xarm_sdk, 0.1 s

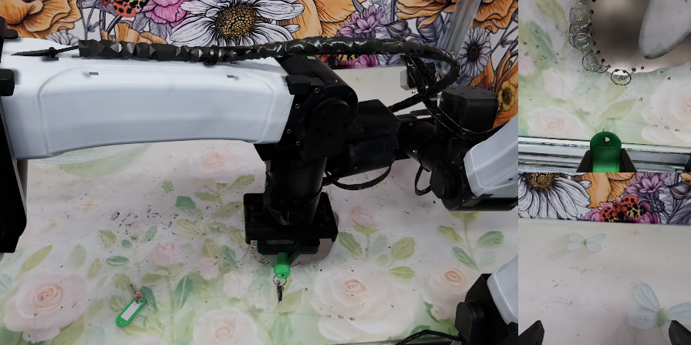R 386 -296 101, 94 16 -30, 15 -99 -3, 93. L 127 -75 92, -3 8 -100, 1 -100 -8, 20. Camera -137 -39 512, 71 -3 -71, -6 -100 -2
right.set_servo_cartesian([386.1, -296.0, 100.8, -175.0, -72.6, 4.1])
right.set_gripper_position(850)
left.set_servo_cartesian([126.7, -75.2, 92.0, -175.5, 1.4, 0.7])
left.set_gripper_position(183)

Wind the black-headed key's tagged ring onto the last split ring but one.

right.set_servo_cartesian([386.2, -296.0, 100.9, -175.0, -72.6, 4.1])
left.set_servo_cartesian([126.3, -81.6, 109.7, -179.0, 0.4, 0.1])
left.set_gripper_position(139)
